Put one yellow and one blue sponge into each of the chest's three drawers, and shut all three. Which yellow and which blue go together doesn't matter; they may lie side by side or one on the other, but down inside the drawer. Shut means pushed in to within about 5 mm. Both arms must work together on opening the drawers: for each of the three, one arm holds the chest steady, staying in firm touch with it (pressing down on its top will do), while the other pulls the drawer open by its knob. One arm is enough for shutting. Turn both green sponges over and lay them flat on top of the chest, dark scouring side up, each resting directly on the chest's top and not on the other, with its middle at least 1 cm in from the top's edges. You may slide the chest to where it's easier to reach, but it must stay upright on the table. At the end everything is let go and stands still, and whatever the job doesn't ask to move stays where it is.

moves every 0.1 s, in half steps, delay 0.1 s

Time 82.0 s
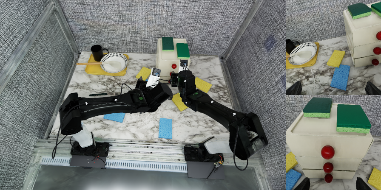C557 R549669396500531595600500500061 L507653379500534594597523492084

R488532495500506500500 L516472579462522498500
R498532498498506500500 L536498576458532500500
R506528502496506500500 L543516556462534500500
R506530500496506498500 L555520553466540496500
R504530500494504498500 L563514553467544490500
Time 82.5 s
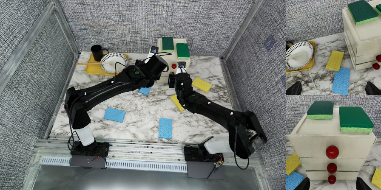C557 R548669396501529596600501499061 L508651393506551586596521480084

R502532500494504498500 L561504549475540487500
R500530500494502498500 L565500555479544483500
R500520500 L573502552481550481500
R500508500 L571496546487546481500
L573494550491548478500
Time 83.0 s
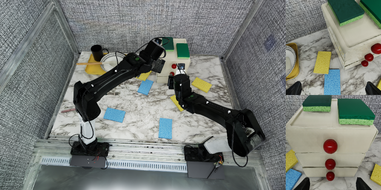C557 R548673396503532595600500497061 L516654406525562574591512460084

L577490552495554476500
L570482542499546476500
L566480545505548476500
L568476542509548474500
L568466542513546473500
